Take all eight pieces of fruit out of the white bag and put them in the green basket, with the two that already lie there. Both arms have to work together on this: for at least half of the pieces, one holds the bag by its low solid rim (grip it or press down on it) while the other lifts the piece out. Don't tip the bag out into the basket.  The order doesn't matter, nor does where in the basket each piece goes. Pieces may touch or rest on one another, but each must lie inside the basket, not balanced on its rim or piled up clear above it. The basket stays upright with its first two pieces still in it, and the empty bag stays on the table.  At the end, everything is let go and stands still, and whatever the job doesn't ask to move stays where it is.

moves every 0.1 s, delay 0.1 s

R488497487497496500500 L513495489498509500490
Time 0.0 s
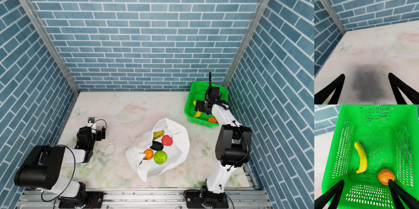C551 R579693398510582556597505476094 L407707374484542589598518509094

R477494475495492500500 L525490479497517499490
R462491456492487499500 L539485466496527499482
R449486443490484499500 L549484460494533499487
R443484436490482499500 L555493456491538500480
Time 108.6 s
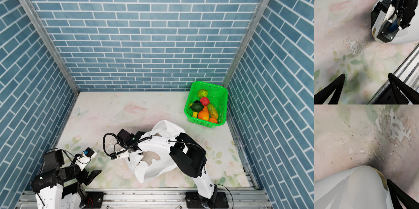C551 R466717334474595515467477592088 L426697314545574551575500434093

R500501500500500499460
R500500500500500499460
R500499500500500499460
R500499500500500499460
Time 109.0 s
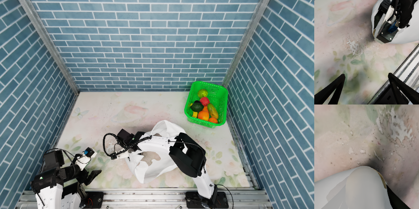C551 R466718334474596514467477592058 L426697314545574551575500434093

R500499500500500500460
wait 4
R501482501
R501466501
R510448510503503500490
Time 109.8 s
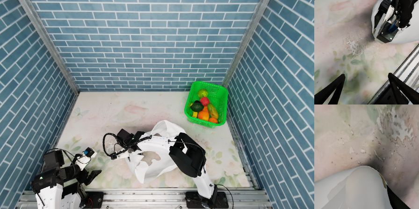C551 R466717334475596514467478592058 L426697314545574551575500434093

R520436519506506501490
R536430530510510501490
R546427539513513501490
R555438546514513500490
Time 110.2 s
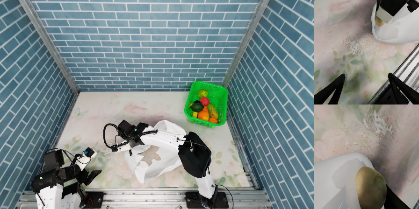C551 R471702340477595519473475593058 L426697314545574551575500434093

R559451550513512500490
R563467553513511499490
R564477554513509499490
R564483552513508498490
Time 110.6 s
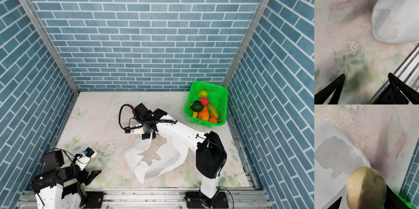C551 R490689357481593532489466593058 L426697314545574551575500434093

R560484554515507499490
R557481557517507500490
R556480559518507501490
R556478560518507501490
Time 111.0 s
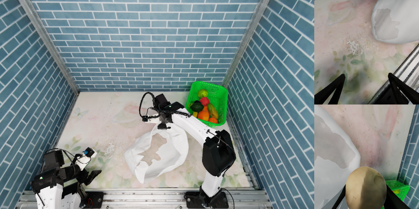C551 R512689373489591541501459591058 L426697314545574551575500434093

R556477561519507500490
R555478561518507500490
R554480563518507499490
R553480566518507499490
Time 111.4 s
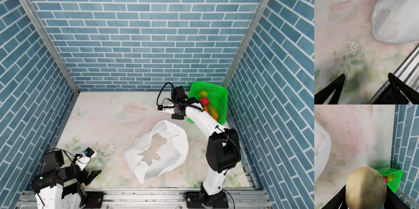C551 R534686390496585552512449585058 L426697314545574551575500434093

R554480567518507499490
R554478567519507499490
R555476567519508499490
R553476566519508499490
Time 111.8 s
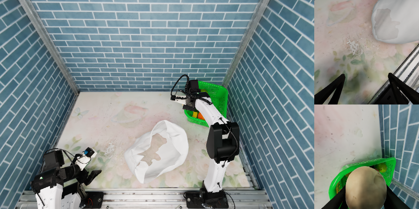C551 R554685407505580560521440577058 L426697314545574551575500434093

R552476565519507498490
R544477556517506498490
R537477547515505498490
R520478531512502498490
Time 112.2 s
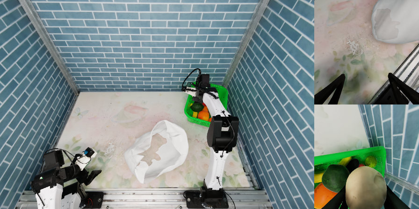C551 R572684424513573567529433568058 L426697314545574551575500434093

R507478520511499499490
R500480512509498499490
R498481511509498499490
R498481511508498498490
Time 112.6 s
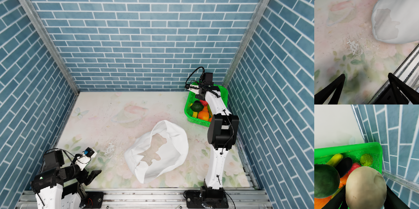C551 R576684428514571569530431565058 L426697314545574551575500434093

R498481511508498498490
R498482510508499499490
R499485508507499499490
R499488505505499500490
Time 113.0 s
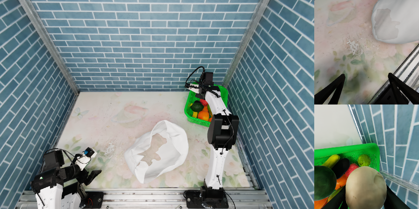C551 R576682429514568572529428563058 L426697314545574551575500434093

R499491502
R499494500
R499495499
R499495499
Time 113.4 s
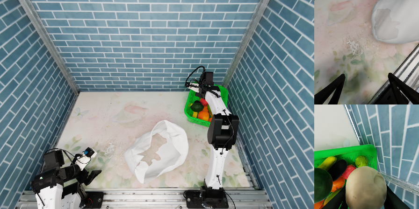C551 R576680431514566574528426561058 L426697314545574551575500434093

R500496499
R500495499
R500496499
R500496499
R500496499
R500496499
R500496499
R500497499
R500498499
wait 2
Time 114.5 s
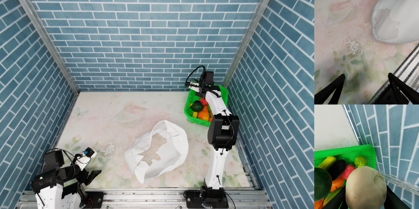C551 R576679431514565574528425560058 L426697314545574551575500434093

R500502499
R500502499
R509504502502509508490
R518507506505518516490
R526509509508525523490
R531511512510529527490
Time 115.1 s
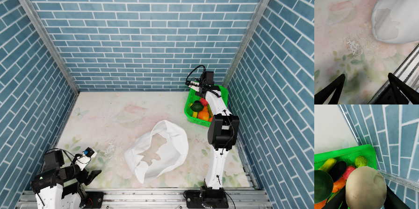C551 R577679431514565575538427556058 L426697314545574551575500434093

R535516514510531529490
R535521515509532530490
R533527516509532531490
R533530517509532531490
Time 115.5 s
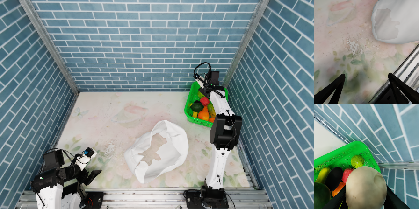C551 R586676433519561577569436533058 L426697314545574551575500434093

R535533516508532531490
R538532517509533530490
R537532516509533530490
R535534514509534530490
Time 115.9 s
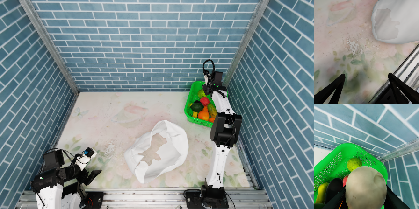C551 R594680437524560577590457505058 L426697314545574551575500434093

R533540514509533530490
R532547514508533530490
R529561514507531529490
R527573514506529527490
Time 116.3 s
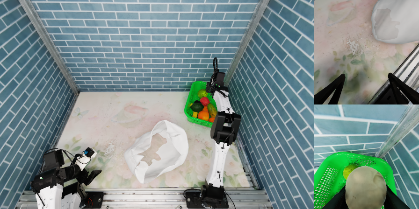C551 R602685441529559575595485474058 L426697314545574551575500434093

R522575510503522519490
R518571509502515512490
R514555506502510506490
R513543505502507502490
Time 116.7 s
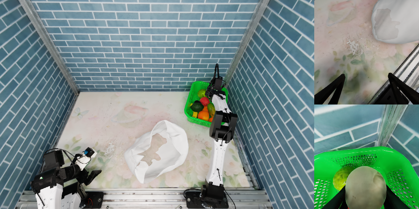C551 R606702444531563571590504457058 L426697314545574551575500434093

R511537502501505501490
R511537500499504500490
R510540498497504500521
R510541497496504500521
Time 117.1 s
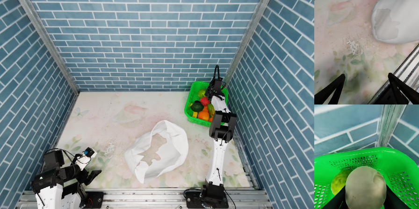C551 R606703445532560573589507456059 L426697314545574551575500434093

R510540496496504500518
R510540495496504500500
R509540495495504501500
R509539494495504501500
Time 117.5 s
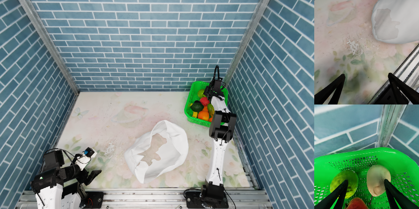C551 R606703446532559574589507455077 L426697314545574551575500434093

R509538495495503501500
R509538495495503500500
R508535495495503500500
R505527494496502500500
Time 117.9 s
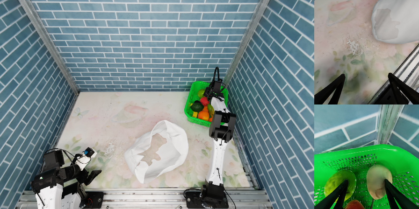C551 R607706446534559573589507454077 L426697314545574551575500434093

R503524493495501501500
R501524492494501502500
R500524492492500503500
R500524491492500503500
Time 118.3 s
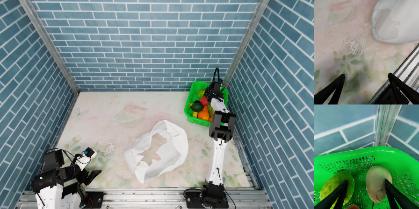C551 R609707447536556574588506453077 L426697314545574551575500434093

R497508485493500503500
R494493478492500503500
R492473468492500503506
R490450463493499503506
R489426462497499502510
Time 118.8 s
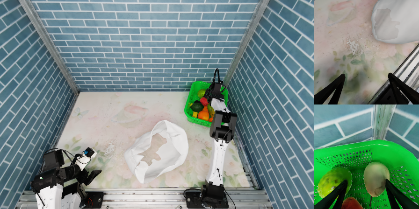C551 R608708441535562570587504452081 L426697314545574551575500434094

R488399467504499500507
R488391474508498499508
R489396478509498499505
R490424486508498499500
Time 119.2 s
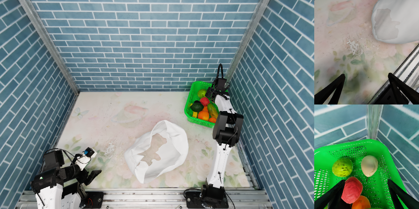C551 R607693430535567566587503451093 L426697314545574551575500434094

R491449492506498499500
R493460497506498499500
R493461499506498499500
R493459501507498499500
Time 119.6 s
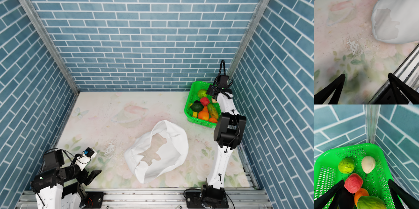C551 R606687427535567565587503450094 L426697314545574551575500434093

R494458502508498499500
R495457503509498498500
R497460503509498498500
R497470502507499499500
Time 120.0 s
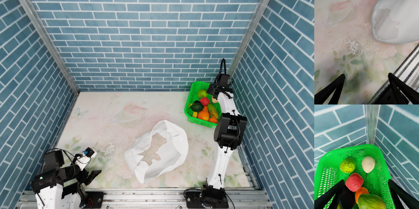C551 R606682427535566567587504451094 L426697314545574551575500434093

R498486503504499499500
R499501503
R499509503
R499509503
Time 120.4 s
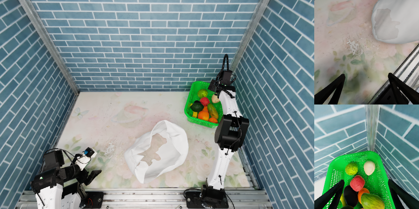C551 R605675427535562570587506451094 L426697314545574551575500434093

R499509502
R499509502
R499510501
R499510501
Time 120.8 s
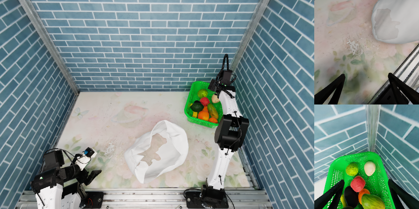C551 R605674428535561571587506452094 L426697314545574551575500434093

R500511500
R500511500
R501510500
R501508500
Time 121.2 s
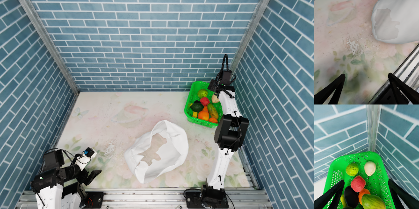C551 R605675428535561571587506452094 L426697314545574551575500434093

R501504499
hold
hold
R500498499
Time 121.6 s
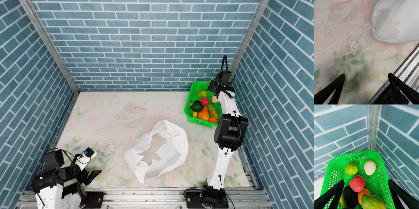C551 R605677428535562570587506452094 L426697314545574551575500434093

R500498499
R500498499
R500498500
R500498500
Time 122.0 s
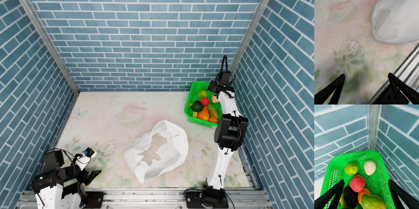C551 R605677428535562570587506452094 L426697314545574551575500434093

R500498500
R500498500
R501498500
R500498500
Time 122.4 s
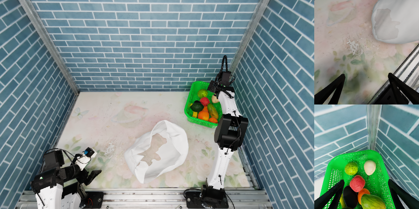C551 R605677428535562570587506452094 L426697314545574551575500434094

R500498500
R501498500
R500498500
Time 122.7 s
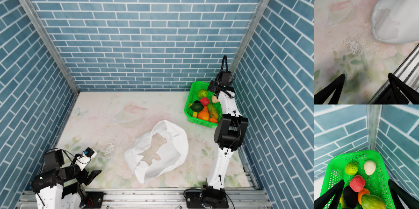C551 R605677428535562570587506452094 L426697314545574551575500434094

done
